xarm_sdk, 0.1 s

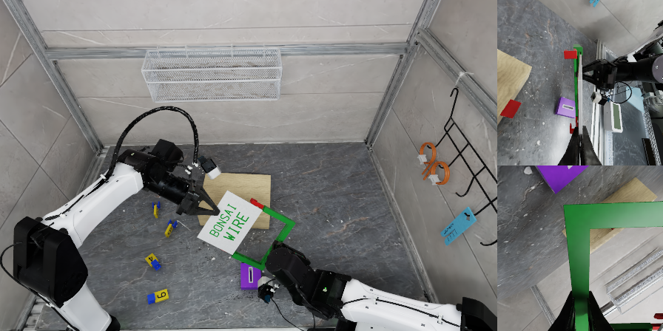R 218 -137 135, 82 20 -53, 16 81 56, 15. L 267 31 248, -22 -83 -51, -81 -13 57, 3. Camera -129 -58 885, 65 0 -76, -1 -100 -1
right.set_servo_cartesian([218.3, -136.8, 135.4, 133.1, 39.5, 134.7])
right.set_gripper_position(131)
left.set_servo_cartesian([266.9, 31.4, 248.3, 132.1, -40.2, -45.1])
left.set_gripper_position(24)

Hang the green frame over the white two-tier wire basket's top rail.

right.set_servo_cartesian([218.2, -137.0, 135.2, 133.3, 39.6, 134.8])
right.set_gripper_position(0)
left.set_servo_cartesian([269.1, 26.8, 244.3, 132.7, -40.6, -45.5])
left.set_gripper_position(0)
